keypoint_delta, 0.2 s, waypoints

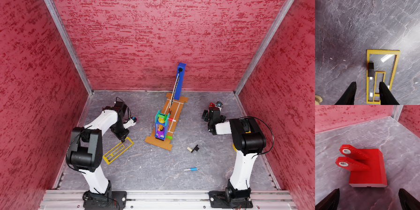R 396 856 626, 36 52 78, 91 -1 -41, 88. L -205 828 444, -1 100 3, 71 3 -71, 34. Camera 893, 1 77 64, 100 -1 0

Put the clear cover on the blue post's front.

R500500500496500502504500498 L500504497504499491499502498
